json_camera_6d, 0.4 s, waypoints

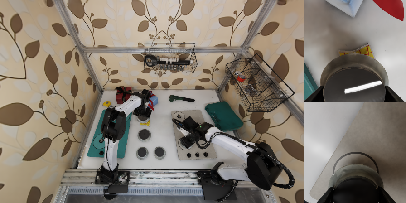R 226 261 828, -10 49 87, 81 -47 35, 62. L -68 109 953, 4 54 84, 96 21 -19, 79. Camera 888, -1 -63 -78
{"right": {"position": [0.226, 0.261, 0.828], "rotation": [-0.576, -0.739, 0.348, 0.811, -0.467, 0.352], "gripper": 0.062}, "left": {"position": [-0.068, 0.109, 0.953], "rotation": [0.280, -0.813, 0.511, 0.959, 0.213, -0.187], "gripper": 0.079}}

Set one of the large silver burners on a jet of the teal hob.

{"right": {"position": [0.226, 0.261, 0.828], "rotation": [-0.583, -0.737, 0.342, 0.806, -0.471, 0.360], "gripper": 0.051}, "left": {"position": [-0.192, 0.078, 0.949], "rotation": [0.041, -0.879, 0.476, 0.999, 0.023, -0.043], "gripper": 0.071}}
